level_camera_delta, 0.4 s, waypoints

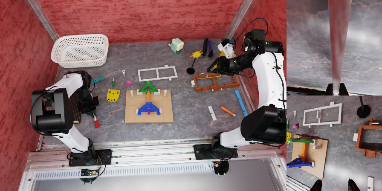R 301 589 456, -45 82 35, 89 43 15, 32. L -278 784 327, 10 94 -32, 94 2 34, 8. Camera 831, -2 87 49, 100 2 0

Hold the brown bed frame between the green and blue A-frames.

R500500500500500500501 L552501503500455496492
